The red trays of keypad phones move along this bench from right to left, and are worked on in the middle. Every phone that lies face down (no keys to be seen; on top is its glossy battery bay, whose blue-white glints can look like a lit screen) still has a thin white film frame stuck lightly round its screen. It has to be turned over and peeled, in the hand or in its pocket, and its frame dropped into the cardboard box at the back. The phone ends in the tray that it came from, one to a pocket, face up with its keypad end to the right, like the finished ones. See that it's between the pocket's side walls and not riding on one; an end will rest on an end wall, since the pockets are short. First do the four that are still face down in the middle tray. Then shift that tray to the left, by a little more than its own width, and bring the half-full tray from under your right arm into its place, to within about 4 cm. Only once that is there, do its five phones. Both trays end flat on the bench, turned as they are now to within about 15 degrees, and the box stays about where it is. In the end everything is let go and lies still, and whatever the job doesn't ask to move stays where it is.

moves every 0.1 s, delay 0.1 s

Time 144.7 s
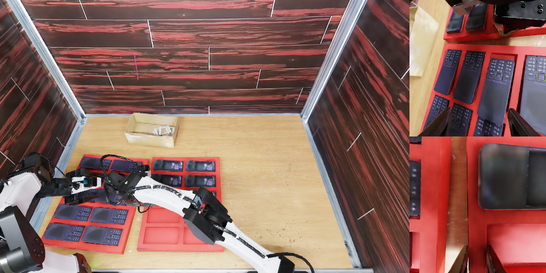C551 R442716344499594535600501499019 L401692346557573538513538408064

R510500503502503497490
R510500503502503497490
R510500503502503497514
R511500504502504497508
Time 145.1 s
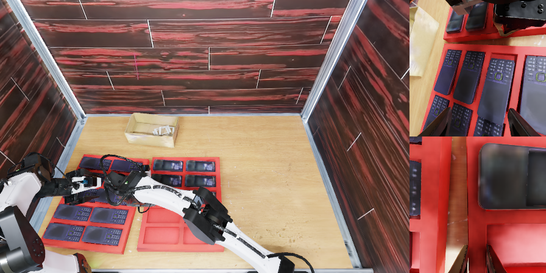C551 R442716344499594535600501499019 L401692346557573538513538408064

R510500503502503497507
R506497502
R504497501
R503497501
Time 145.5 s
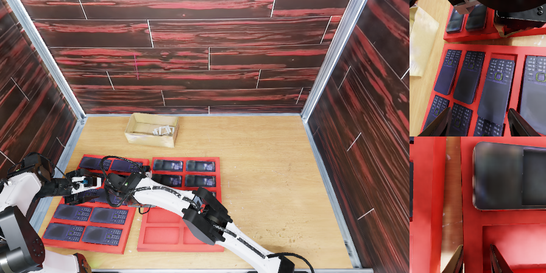C551 R443717344501593537600499498028 L401692346557573538513538408064

R503497501
R503497501
R503496501
R503486501501501502500
R502476501502501503500
R502468501502501505500
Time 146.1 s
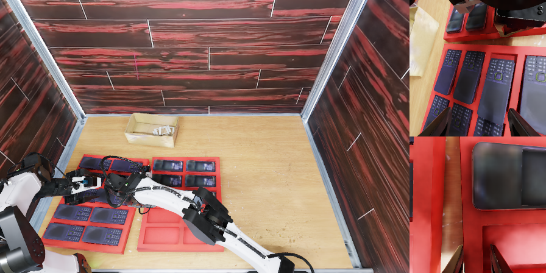C551 R443716344501593537600500497028 L401692346557573538513538408064

R500462502503500506500
R507451503504500507500
R511445504504501509500
R536440508504501509500
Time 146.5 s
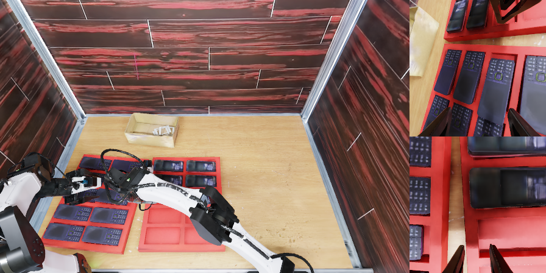C551 R446705345498592540600504495028 L401692346557573538513538408064

R556436513504502509500 L500500500
R574448518507494511500 L511501501500499499500
R576459522511485515500 L522503501499498499500
R574478522519475516540 L550508500497501497500
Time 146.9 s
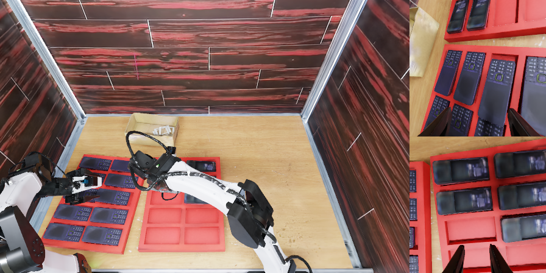C551 R472688347497590543599508490028 L403692346558573538513538408064

R563485526527468517540 L570512498495504496500
R555486530538466513540 L584515500492506494500
R552480535547467509522 L587516503489505494500
R552472538551473501513 L588516507488502494500
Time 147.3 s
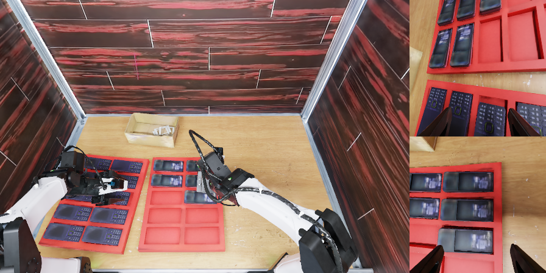C551 R508690350483581557598517507081 L429695344565572525502531405064

R555465540553480495500 L589519508486500493500
R552461539544490493500 L589519511485497493500
R551462536534498492500 L590515515487495493500
R529463529524498495500 L583508519491494494500
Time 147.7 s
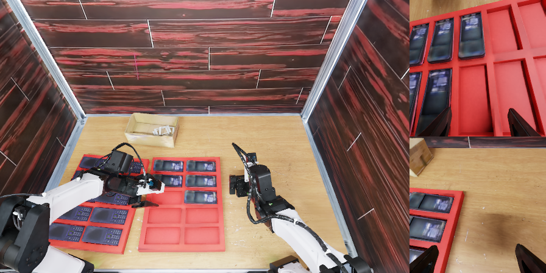C551 R535691357484557580599507514088 L460703341570571505493514401064

R511469521517496497500 L575504519494494494500
R495476514513492498500 L549501517497494495500
R489481511510491499500 L528500515499495497500
R487483509509491500500 L510499512501496498500
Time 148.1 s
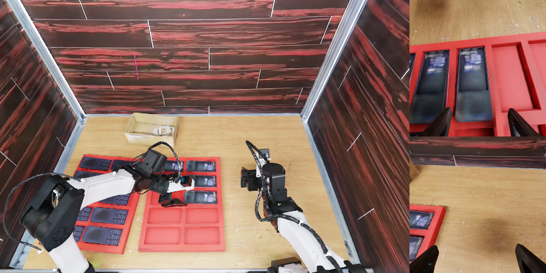C551 R544687361491549587600502510088 L482706342573568498493505400064

R488484509508492500500 L504499511502497499500
R488484509508493500500 L501500510503497499500
R489484509508493500500 L501501509503498500500
R490486508507494500500 L501501509503498500500
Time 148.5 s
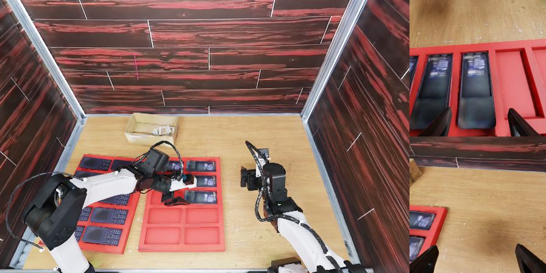C551 R543686362489547587599501512088 L484705344574568499496504400064

R492489506505495500500 L500501508
R495493505503497500500 L500501507
R497495503 L500500505
R499496502 L500500503
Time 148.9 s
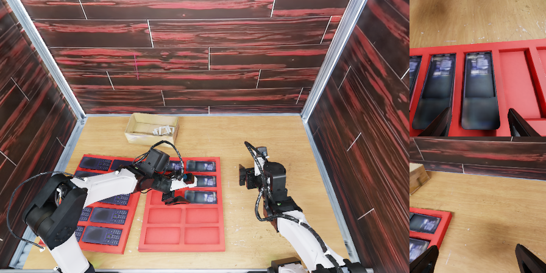C551 R541684363485543589599501517088 L484705345574568501497505400064

R500496502
R500497501
R500497501
hold
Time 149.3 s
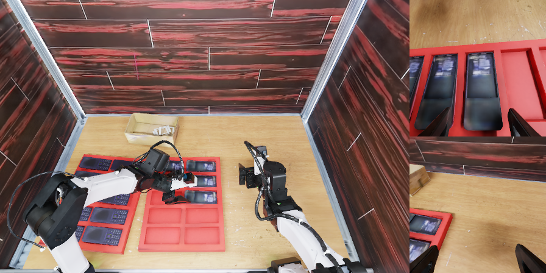C551 R541683363484543589599500517088 L484705345574568502497506400064

hold
hold
R501502499
R501502499
hold
R500502499
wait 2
R501502499
R501502499
hold
L499501499498499500500
L498501499497498500500
L498505498496498500500
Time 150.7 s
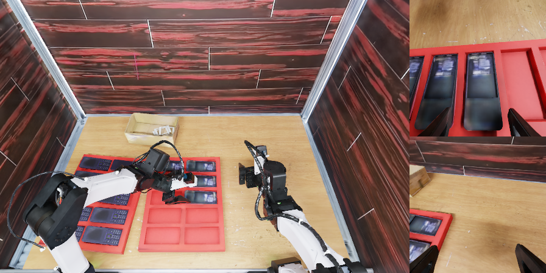C551 R541682363484543589599500517088 L484705345574568502497506400064

L498509498495498501500
L498517498494499502500
L498522498493499503500
L498520499494499503500
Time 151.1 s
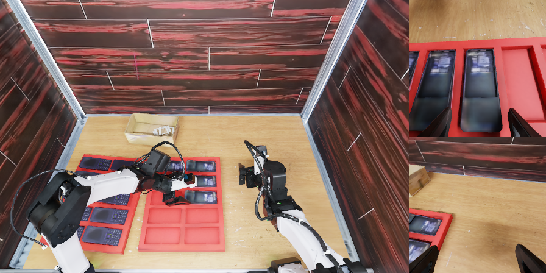C551 R541683363484543589599500517088 L484709345572569500498502400064

L499515500495499502500
L500506501
L500503501
L499503499
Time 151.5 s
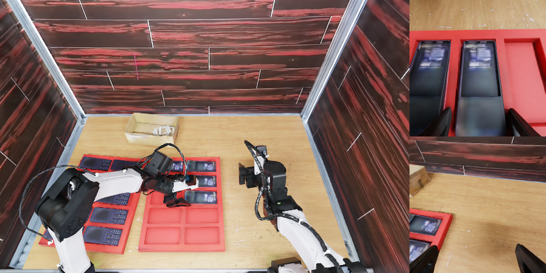C551 R541683363484543589599500517088 L484713345571570498498498400064

L498503498
L498503498
L498503498
L498503498499500500460
L498503498499500500460
L498503498499500501460
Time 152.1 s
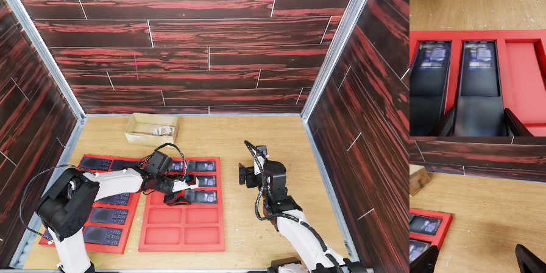C551 R541683363484543589599500517088 L484713345571570498499498400053

L498503498499500501460
L498503498499500501460
L498503498
L498503498
L499499498500500500490
L499495498501500499490
L499474498505499496490
L499453499508497492490
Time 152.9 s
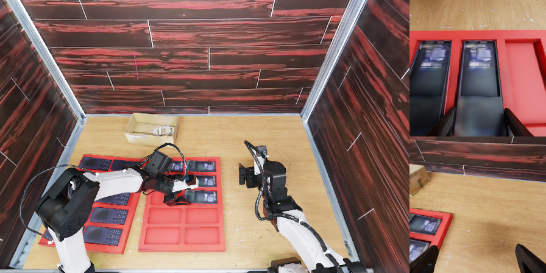C551 R541683363484543589599500517088 L484713345571570498499498400053

L498426499506488483490
L499404502503481474490
R500500500501499499500 L498408504491473467490
R500500500501499498500 L497421506479469462490
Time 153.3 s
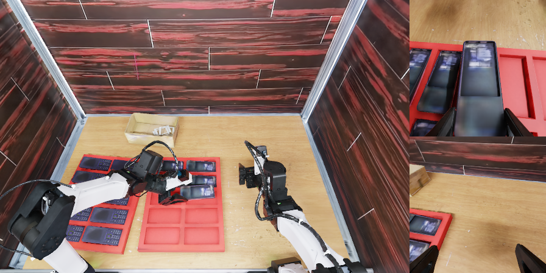C551 R541683363484543589599500517088 L480698344578562509513498401053

R499499501506494487500 L496446504465470461490
R498497501511489477500 L495460503457472461490
R488495496518481463500 L495463503454475461490
R478490492525474453500 L495459503454478460490
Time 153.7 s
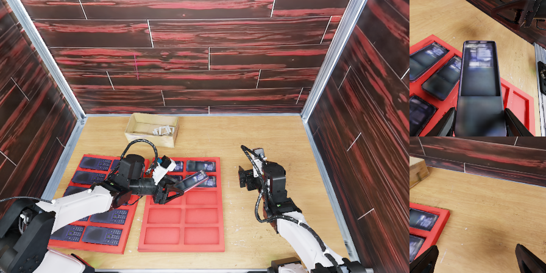C551 R541685362484542589597489522088 L476691344588543519540454420053

R455484482533465447500 L498456503454483460490
R438479474539459444500 L500455503454486461490
R425476467543456445500 L503459503453492463490
R422474464547457447500 L504465502451495465490
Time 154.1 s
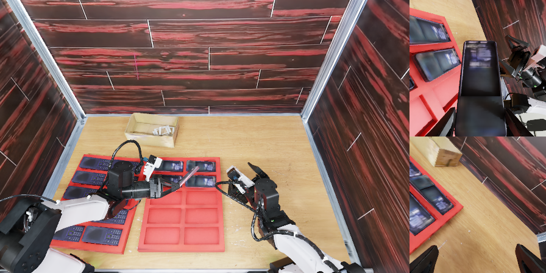C551 R526686354467530589565439545088 L473689344594526523532411469053

R423475464545461457500 L505468501458499470490
R424478464541464465500 L504468499466501475490
R436483475530473478500 L503467499482502481490
R447484485521481487500 L502470498493502487490
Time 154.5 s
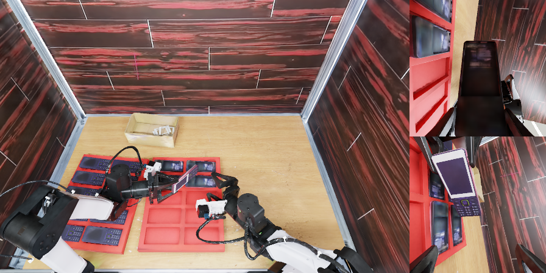C551 R501683341437519575513407534088 L473687344597513519510402518053

R456483506515490495500 L502475498501502491490
R459483520511494500500 L502479499504501494490
R464487529508498501500 L501482499506501495490
R467489530506499502500 L501483499507501496490
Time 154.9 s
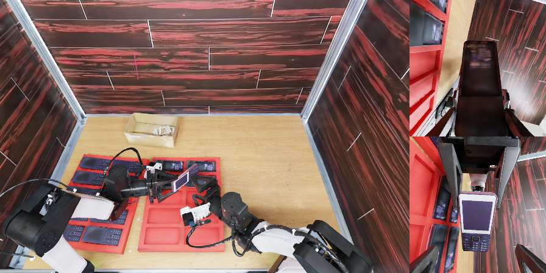C551 R487684342429519568499403526088 L474684344598509518503404527053

R475486522506499503500 L501485499507501497490
R482487515505499503500 L501489500506501498490
R490490507504499502500 L500491500505500499490
R493491504503499502500 L500493500504500499490
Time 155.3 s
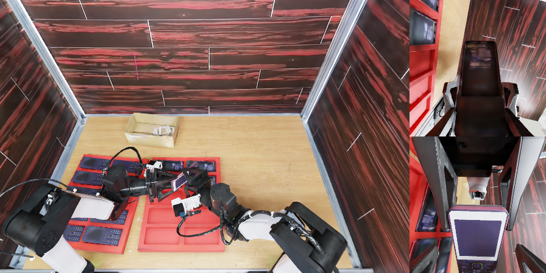C551 R480683348429517569500403524088 L474682344598506517501403524053

R494493503503499501500 L500494500
R494493503503499501500 L500495500
R494493503503499501500 L500497500
R494493503503499501500
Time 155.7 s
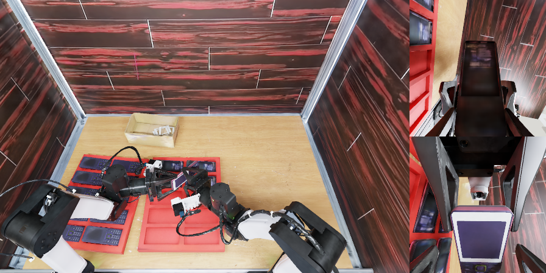C551 R480682349429516569500403523088 L474681344598504518500402522054

R495494502
R497497501
R498499500
hold
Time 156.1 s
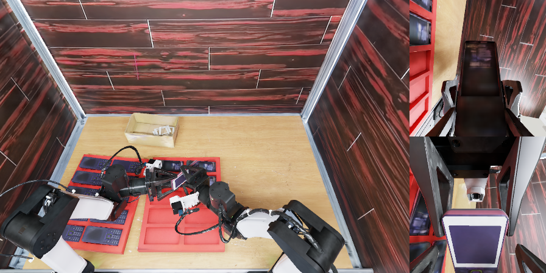C551 R479681349429514569501402521088 L474680344598504518500402521054

hold
hold
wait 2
R500500500500500500460
R500501500500500500460
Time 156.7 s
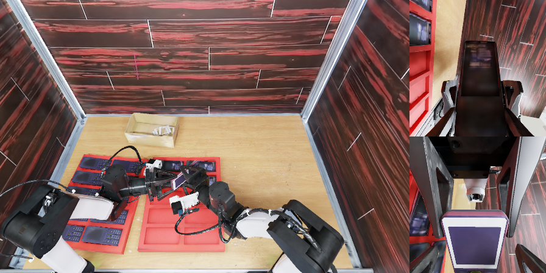C551 R479681349429514569501402520079 L474680344598504518500402520054

R500501500500500500460
R500499500500500500460
R500499500500500500460
R500500500500500500460
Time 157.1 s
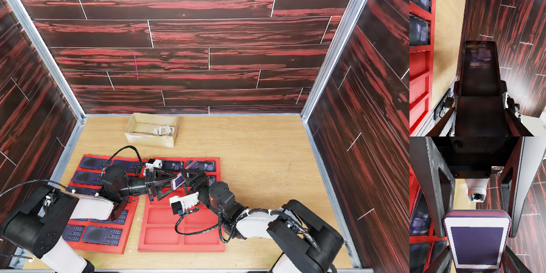C551 R479681349429514569501402521053 L474680344598504518500402520054

hold
hold
L500501501499500500523
L500501501499500500523
L500501501499500500521
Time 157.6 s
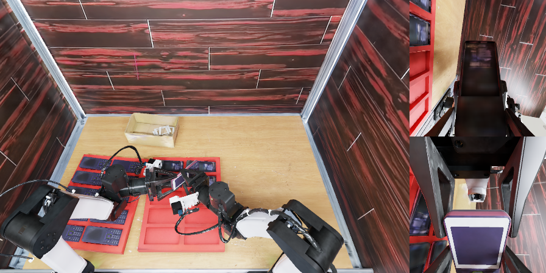C551 R479681349429514569501402521053 L474680344598504518500402520065

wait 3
L500501500
L499501500499502500500
L485501498
L471500495499503500500
L462502493500500501500
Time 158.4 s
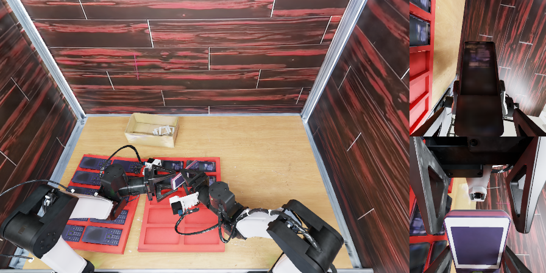C551 R479681349429514569501402521053 L472680345598504518500402520076

R500500500499500500490 L462503486501499502500
R500500500493501499490 L470507486511497506500
R500500499488501498490 L475512490520495511500
R503500498477502496490 L477518494532493519500
